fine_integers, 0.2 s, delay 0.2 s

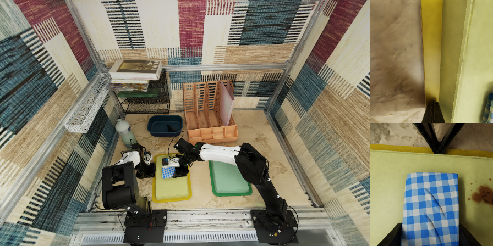R 222 181 46, -14 58 -80, 98 19 -3, 59. L 209 302 17, 4 -28 -96, 9 -95 29, 0. Camera -160 91 882, 66 3 -75, 1 -100 -3
22221,18080,4586,-16551,-19773,-5173,5909,20915,30232,1734,28484,1401,411,0

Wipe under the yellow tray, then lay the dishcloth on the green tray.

29356,16512,3224,-17418,-19843,-4822,1846,20343,30222,955,28483,1450,60,0
